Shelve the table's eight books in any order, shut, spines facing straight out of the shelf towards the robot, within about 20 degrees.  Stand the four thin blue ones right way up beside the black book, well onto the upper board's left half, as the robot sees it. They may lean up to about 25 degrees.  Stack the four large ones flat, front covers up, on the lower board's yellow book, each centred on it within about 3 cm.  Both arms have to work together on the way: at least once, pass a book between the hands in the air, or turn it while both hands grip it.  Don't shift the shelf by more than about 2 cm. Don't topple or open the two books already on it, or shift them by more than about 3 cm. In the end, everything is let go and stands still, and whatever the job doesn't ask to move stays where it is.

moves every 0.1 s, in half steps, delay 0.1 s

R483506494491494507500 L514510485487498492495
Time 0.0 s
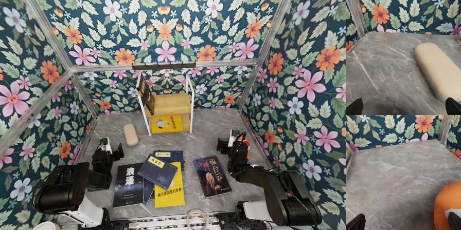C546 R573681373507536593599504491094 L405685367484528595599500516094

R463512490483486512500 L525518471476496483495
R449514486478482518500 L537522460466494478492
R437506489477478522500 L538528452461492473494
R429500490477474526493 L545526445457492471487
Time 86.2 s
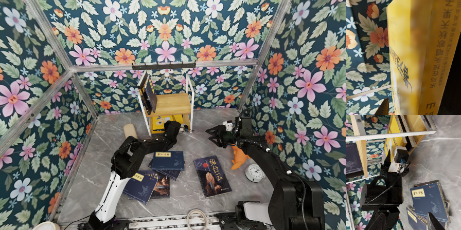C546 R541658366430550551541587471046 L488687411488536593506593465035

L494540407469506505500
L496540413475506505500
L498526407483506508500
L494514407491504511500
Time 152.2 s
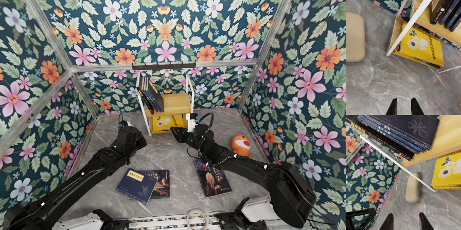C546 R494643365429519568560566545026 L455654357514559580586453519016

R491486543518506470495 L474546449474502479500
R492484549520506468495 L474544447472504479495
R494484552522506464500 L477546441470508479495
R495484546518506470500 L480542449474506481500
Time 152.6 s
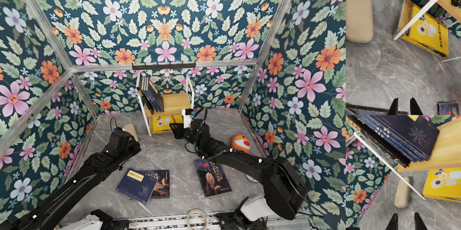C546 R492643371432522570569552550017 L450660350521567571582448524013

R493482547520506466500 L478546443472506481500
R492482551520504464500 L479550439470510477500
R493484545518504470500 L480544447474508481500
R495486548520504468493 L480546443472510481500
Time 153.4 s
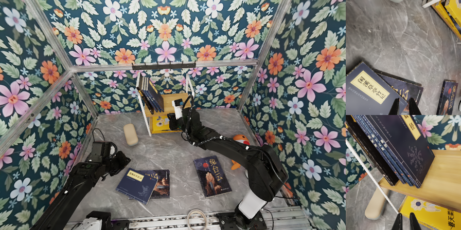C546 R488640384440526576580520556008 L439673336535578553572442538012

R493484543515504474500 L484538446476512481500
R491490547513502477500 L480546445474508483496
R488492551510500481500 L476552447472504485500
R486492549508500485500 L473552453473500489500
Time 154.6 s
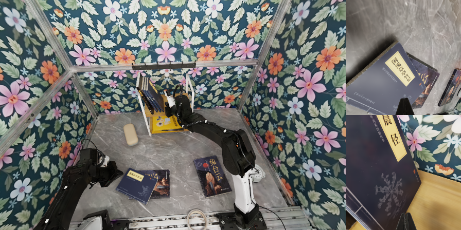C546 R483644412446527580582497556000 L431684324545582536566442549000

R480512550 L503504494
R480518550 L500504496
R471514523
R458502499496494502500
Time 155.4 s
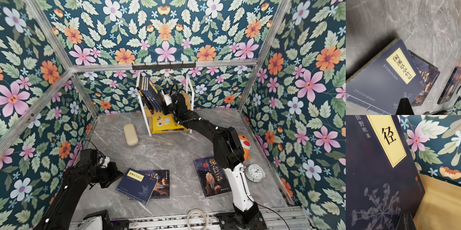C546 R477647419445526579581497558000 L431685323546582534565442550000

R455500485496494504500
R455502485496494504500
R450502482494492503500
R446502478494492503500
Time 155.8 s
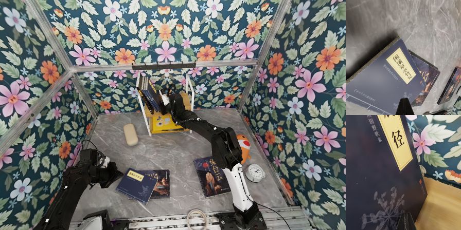C546 R474646419443525578581497559000 L431685323546582534565442550000

R444504476494490503500
R444506476491490505500
R444508476491490505500
R444510476492490503500
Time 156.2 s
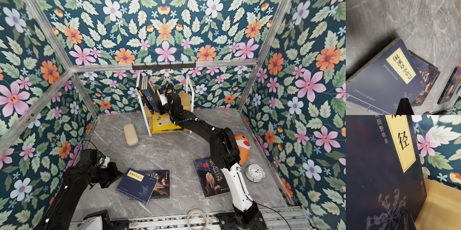C546 R471646418443525578580497560000 L431685323546582534565442550000

R450518476492490501500
R456524479490490501500
R458530479490490499500
R458534479488490499500
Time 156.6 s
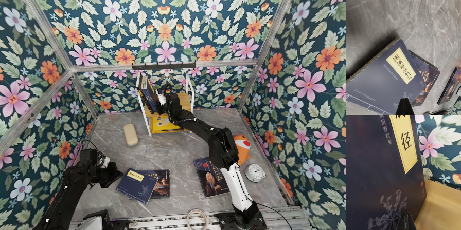C546 R469645419442525578580498560000 L431685323546582534565442550000

R458536477488490499500
R458536477488490499500
R458536477488490499500
R458536477488490499500
R459536475488490499500
R459534475488490499500
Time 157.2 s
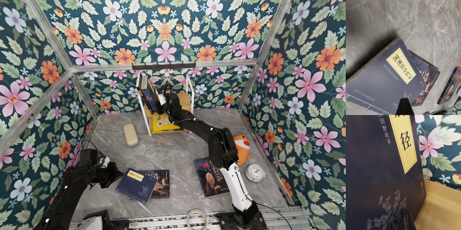C546 R469646419443524578580498560000 L431685323546582534565442550000

R461534475488490499500
R466532476488490497500
R470532477488490497500
R474530477490490497500
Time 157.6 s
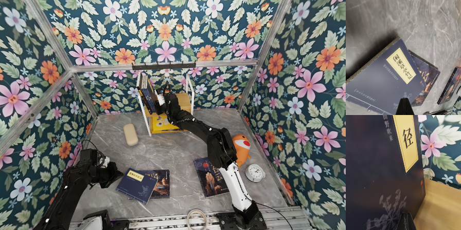C546 R468646419442525578580499560000 L431685323546582534565442550000

R480524482492492497500
R491512491496494500500
R504494500
R515484510
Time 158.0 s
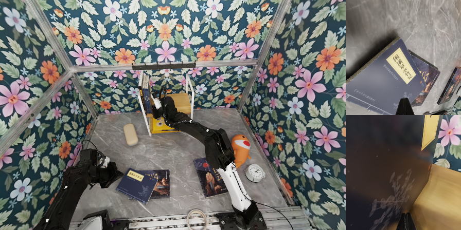C546 R462652414439531573577501564000 L431685323546582534565442550000

R517484512
R541466527509512505500
R566446542513520506500
R590428555519530508500
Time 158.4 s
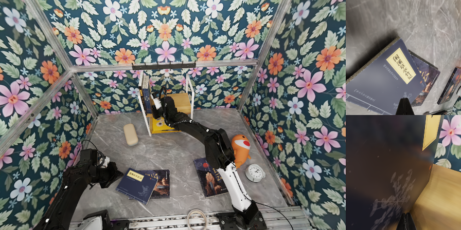C546 R462652414438530572576501565000 L431685323546582534565442550000

R609410565523536509500
R604412560521536508500
R581406529521530508500
R553398496523524511500
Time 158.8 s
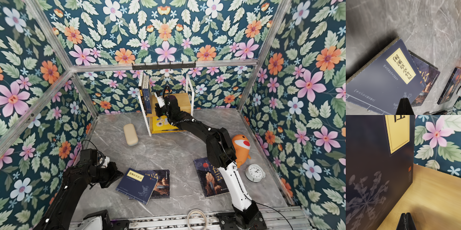C546 R468652419441529576579501561000 L431685323546582534565442550000

R561388473523524511500
R577378464523526511500
R574378482523526511500
R571382476519526510500
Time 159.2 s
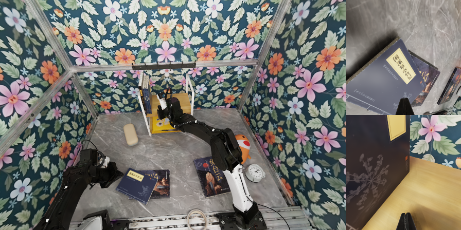C546 R472651413444531577581500559000 L431685323546582534565442550000

R561396463515522508500
R558418446508520503500
R548418463511518505500
R539422472511516505500
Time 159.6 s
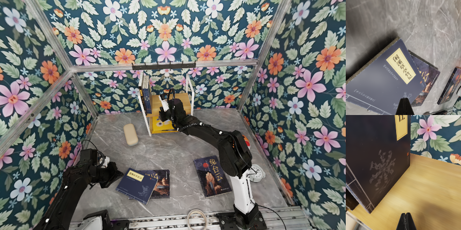C546 R475647404445533577581500558000 L431685323546582534565442550000

R538432480514516504500
R536444480512514503500
R536440482512514503500
R536432488514514504500
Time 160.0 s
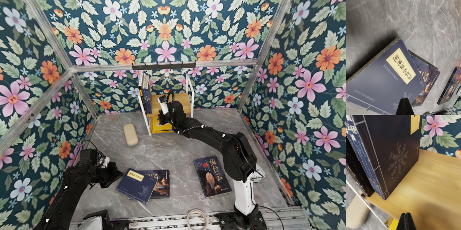C546 R474648398443535575580501560000 L431685323546582534565442550000

R537426492515514506500
R537426494515514506500
R537430496515514506500
R535432496515514506500
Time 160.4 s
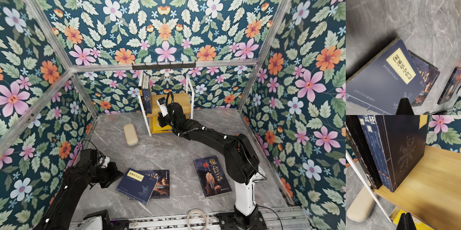C546 R474648394442537573579501562000 L431685323546582534565442550000

R535434496515514506500
R536430502515516506500
R537426508517516508500
R539426512517518508500
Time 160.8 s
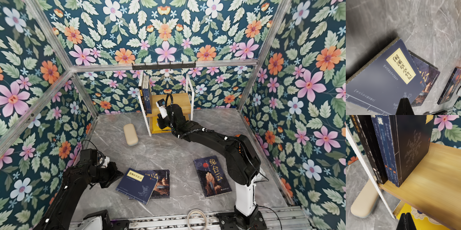C546 R473649392442538572578501563000 L431685323546582534565442550000

R541426515517518508500
R541426515517518508500
R541426515517518508500
R536430516517516508500
R528448515513514506500
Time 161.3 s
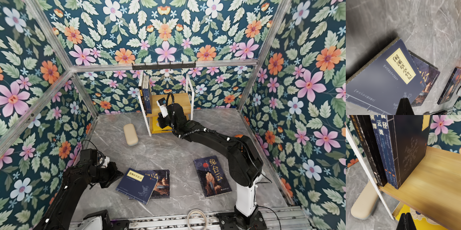C546 R474644391443535574579500561000 L431685323546582534565442550000

R519476514508510503500
R511498513504506500500
R505506511
R501506506
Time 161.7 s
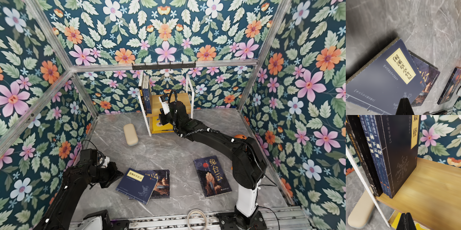C546 R477638393446530579582499557000 L431685323546582534565442550000

R498508502
R496510502
R496512500
R496510500
R496512500
R496510500
R496508500
R496508502
R496508500
R496508500
R496508502
R498506502
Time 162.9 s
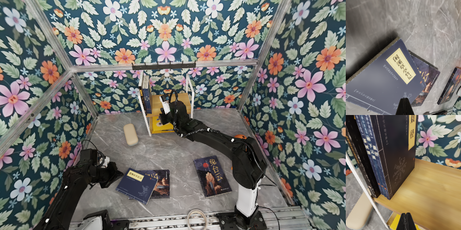C546 R478638393446529579582499557000 L431685323546582534565442550000

R498504500
hold
hold
hold
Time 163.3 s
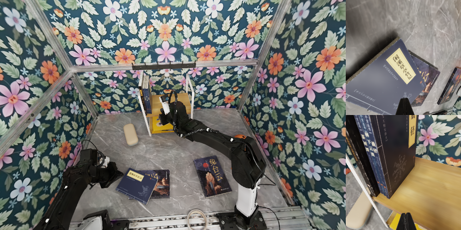C546 R477640393446530579582499557000 L431685323546582534565442550000

R497514477491500505514 L499510510504500500500
R491530455483498512506 L498518518508500503500
R489544436474498517500 L497526526512500503500
R485530420471498523500 L496528532514500504500
R486500412474498531506 L495536528512500503500
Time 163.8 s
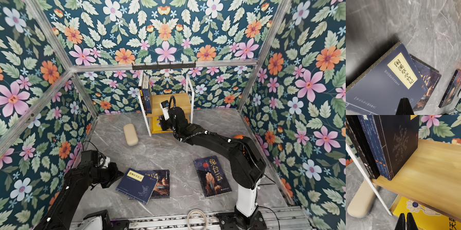C546 R477651389447539575583505556002 L431688325546581537565441548000

R492484409476498537507 L496542522510500503500
R497480419478500536505 L496542516506500503500
R497488419476500535505 L497540512
R493494419474500535500 L495536511
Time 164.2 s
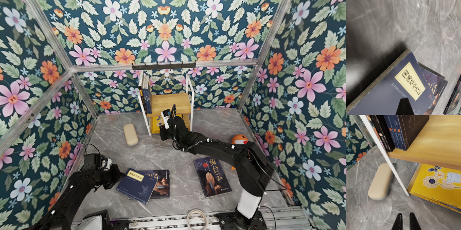C546 R476657376442543569581522555009 L431695326545580539564440548000

R495498421474500533500 L495532509504500504500
R495498419472500533500 L497530506500502504500
R497498419472502535500 L498528502
R496494425474502533500 L498526498498500502500
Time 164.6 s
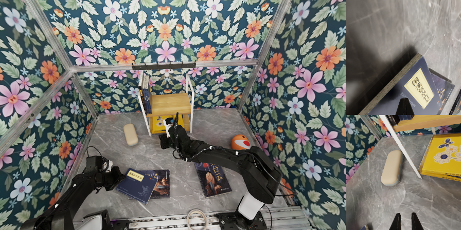C546 R476663364437546563578538550011 L430700326545580539565441548000

R497498423474502533508 L501526488494500501500
R495500423472502533508 L504524484490502501500
R498498429474504531505 L504524482488502501500
R498500427474506533505 L502522482490502501500
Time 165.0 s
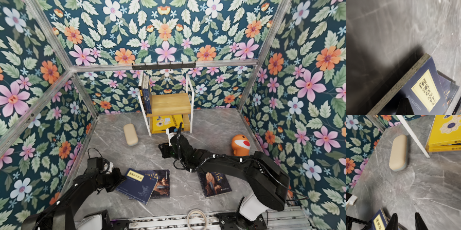C546 R477668352433548556573554542019 L431702325545581538564441549000

R500502426474508535505 L502518482490500501500
R503498440479508530500 L502516484492502501500
R501498440476508532505 L504516484490502501500
R499496439476510534500 L502516484490502501500
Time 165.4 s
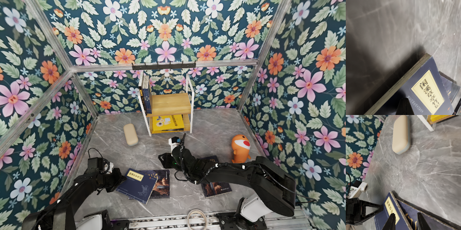C546 R478674341428549550568566532025 L431703325545581537564441549000

R499496439476508532500 L502516484490502501500
R499500436474508533500 L502514484492500501500
R499500436474508535500 L502512486494500501500
R499498441476508534500 L502512486494500501500
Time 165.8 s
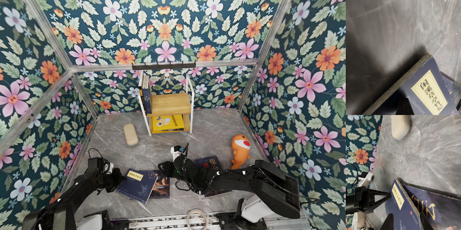C546 R478679330424547544560577521028 L431703325545581537564442550000

R499502439474508533508 L502512486494500501500
R497502441474510533508 L502512486494500501500
R498504447476510532505 L502512486494500501500
R498510443475510529505 L502512486492500501500
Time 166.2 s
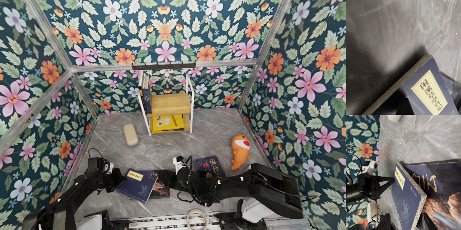C546 R479684319419544538551586509035 L431703325545581537564442550000

R498514445475510529505 L502512486492500501500
R500516446475508527500 L502512486492500501500
R488512460479510528500 L502512486492500501500
R478502477483510528500 L502512486494500501500
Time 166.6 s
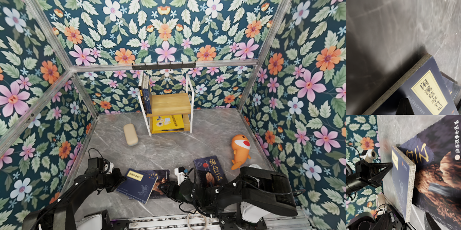C546 R479689309415542533544590498040 L431703325545581537564442550000

R475494489487510525500 L502512486492500501500
R478490498492508519500 L502512486492500501500
R482490502496508514500 L502512486492500501500
R483496504499506508500 L502512486492500501500
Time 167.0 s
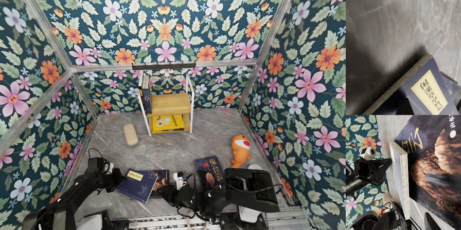C546 R477692306413537532536593489040 L431703325545581537564442550000

R483500504500504504500 L502512486492500501500
R479498506 L502512486492500501500
R477498505 L502512486492500501500
R479498506 L502512486492500501500
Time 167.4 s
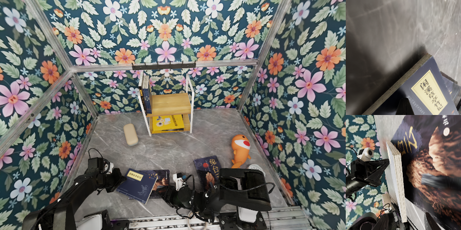C546 R475695306413538532536593488040 L431703325545581537564442550000

R483494504 L502512486492500501500
R485486504 L502512486492500501500
R485484504 L502512486492500501500
R488484503 L502512486492500501500
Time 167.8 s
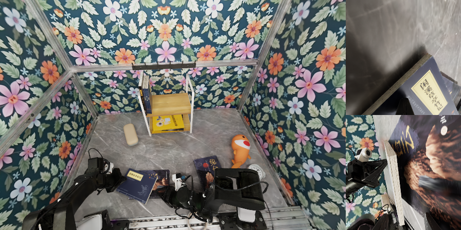C546 R475696306413538532536593488040 L431703325545581537564442550000

R490488503 L502512486492500501500
R490488503 L502512486492500501500
R492490503 L502512486492500501500
R494494501 L502512486492500501500
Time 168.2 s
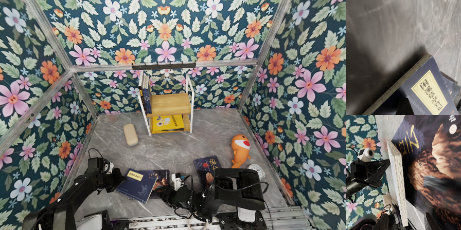C546 R474695306413536533534593488040 L431703325545581537564442550000

L502512486492500501500
L502512486492500501500
L502512486492500501500
L502512486494500501500
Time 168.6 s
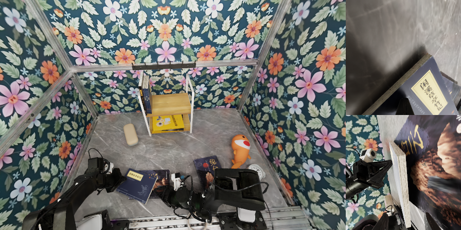C546 R473694306413535534533594488040 L431703325545581537564442550000

R489508507 L502512486492502501500
R478514514 L502512486492500501500
R472524519498500496500 L502512486492500501500
R475528521499500492500 L502512486492500501500
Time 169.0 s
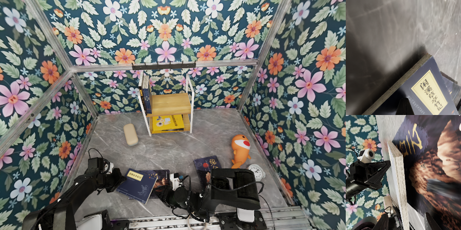C546 R471696307413536534534593488040 L431703325545581537564442550000

R475524523499500490500 L502512486492500501500
R477526522497498488500 L502512486492500501500
R476526519497496488500 L502512486492500501500
R476526517499496488500 L502512486492500501500
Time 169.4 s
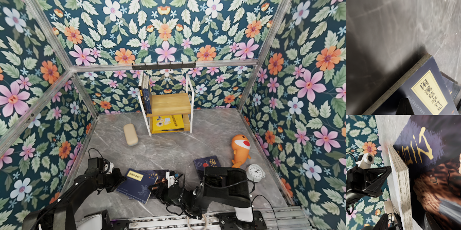C546 R465697311414536536533593487040 L431703325545581537564442550000

R471524505501494488500 L502512486492500501500
R468520496501492488500 L502512486492500501500
R476506495502492496500 L502512486492500501500
R488496497504494502500 L502512486492500501500
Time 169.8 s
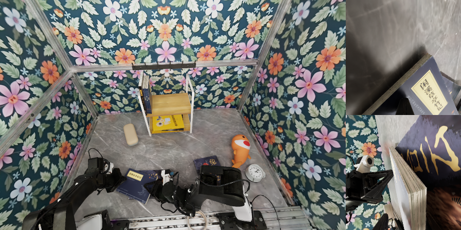C546 R459697313414536536533593487040 L431703325545581537564442550000

R507502491506494505489 L502512486492500501500
R515500490507494509489 L502512486492500501500
R515494490509494513477 L501488506504502498500
R511482491510494519483 L501464524515502496500
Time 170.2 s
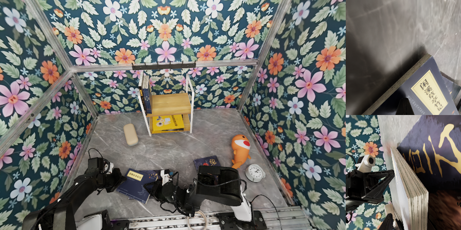C546 R459697313413533536531594489026 L431703325545581537564442550000

R505480491510494517491 L502456532519504496500
R503480492510496517486 L497436526515504496500
R503482492508496515486 L492418521510506497500
R505488493505496509492 L482398516510504499500
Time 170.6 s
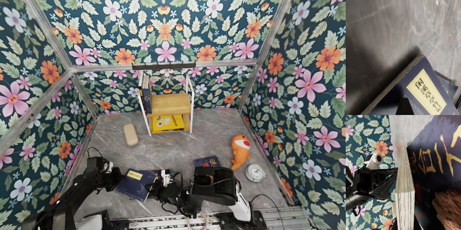C546 R459695313410523537522597493008 L430700326545580539564441549000

R507486495504496504492 L481396508506506501500
R507484495504496502492 L490422499502506498500
R503454494505496509492 L501432476500508498500
R500422496506496515492 L507434457500508498500
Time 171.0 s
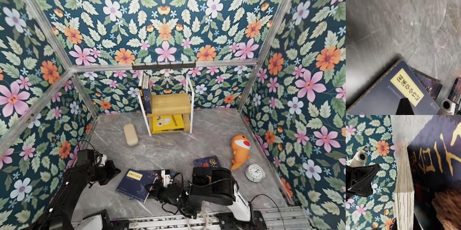C546 R459695313410522537521597493008 L426688329543580542565441547000

R500418496506496515492 L509440455500506498500
R501422494506496515492 L510450467500506496500
R503446494505496509492 L513468473497506494500
R505466493 L510476479497504494500
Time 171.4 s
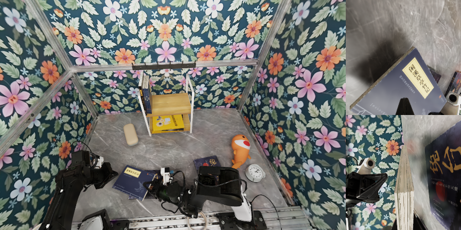C546 R459687313409516537515599494008 L425682323542582540566442548000

R505470493 L510472485501504494500
R505464493504496504492 L509470489502504496500
R505462493503496506492 L509468491504504496500
R505464494503496506492 L506470497506504497500
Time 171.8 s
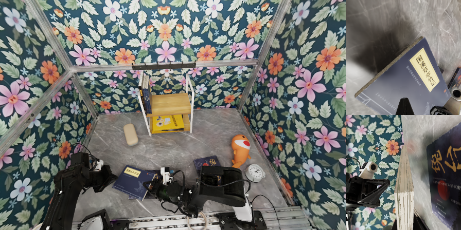C546 R459685313409517537516599494008 L426682318544583534565444552000

R505468494503496506492 L506472503506504497500
R505470494503496506492 L503472506508504497500
R505472494503496506492 L505472511510504497500
R505472494503496506492 L505474511510504497500
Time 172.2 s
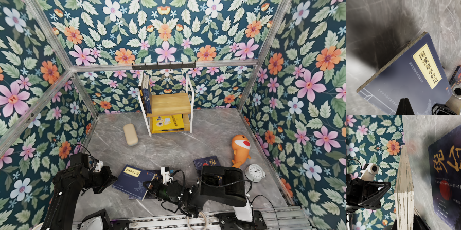C546 R459685313409517537516599494008 L427682317544583533564445553000

R505472494503496506492 L505474511510504497500
R503474494503498506492 L503476510508504499500
R500480496504498504492 L503484506506502499500
R500490496 L502494502
